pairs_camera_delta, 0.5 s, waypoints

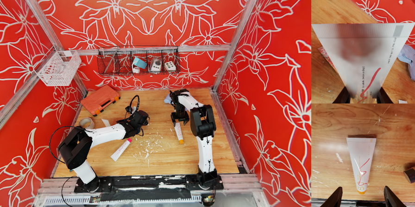R 161 144 935, 5 82 58, 99 -11 7, 65. L -102 94 918, 4 -24 97, 82 -55 -17, 38. Camera 888, -3 -64 -77

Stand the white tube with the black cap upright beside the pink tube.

R: position x=+0 y=+0 z=+0 grip=+1 | L: position x=+42 y=+11 z=-17 rotation rx=+17.8 ry=-9.3 rz=+16.5 grip=-38
